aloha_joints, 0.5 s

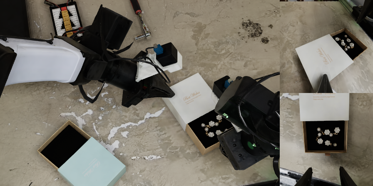R joints 49 37 25 -61 10 29, 108 -222 68, 32 10 -94, 31 -95 0, 48. L joints -46 124 74 -3 47 39, 248 -128 49, -26 -80 -54, -96 25 8, 0. Camera -120 4 725, 49 -10 -87, -20 -98 0
[-0.802, 2.162, 1.295, -0.050, 0.822, 0.677, 0.00, 0.857, 0.642, 0.437, -1.060, 0.183, 0.505, 0.51]

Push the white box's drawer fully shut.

[-0.786, 2.109, 1.298, -0.036, 0.822, 0.675, 0.00, 0.857, 0.639, 0.437, -1.057, 0.185, 0.505, 0.52]
